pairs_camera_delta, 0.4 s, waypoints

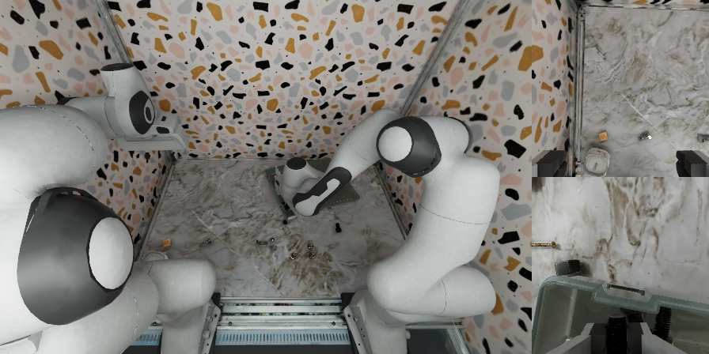R 105 132 1000, -2 64 76, -49 -67 56, 13. L -345 -71 723, -1 65 76, 100 -2 3, 78. Camera 894, 1 -65 -76

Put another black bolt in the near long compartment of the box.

R: position x=+1 y=+1 z=-1 rotation rx=-0.1 ry=+0.0 rz=+0.0 grip=+14 | L: position x=+0 y=+0 z=+0 rotation rx=-0.1 ry=+0.1 rz=+0.0
